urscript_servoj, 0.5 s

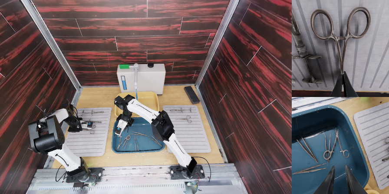R joints 48 136 127 -81 -26 -111, 249 88 105, -33 29 -90, 38 91 15, 24. L joints 21 102 62 -48 1 113, 288 415 32, 3 -1 -100, -100 4 -3, 5. Camera -125 -57 894, 63 -1 -77, -3 -100 0
servoj([0.8406, 2.3773, 2.2189, -1.4184, -0.4513, -1.9329]) # right
rq_move(191) # right
servoj([0.3620, 1.7763, 1.0760, -0.8383, 0.0238, 1.9766]) # left
rq_move(242) # left

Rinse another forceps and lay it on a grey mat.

servoj([0.8466, 2.4093, 2.2402, -1.4366, -0.4911, -1.9446]) # right
rq_move(190) # right
servoj([0.3705, 1.7862, 1.0456, -0.8515, 0.0377, 1.9941]) # left
rq_move(255) # left
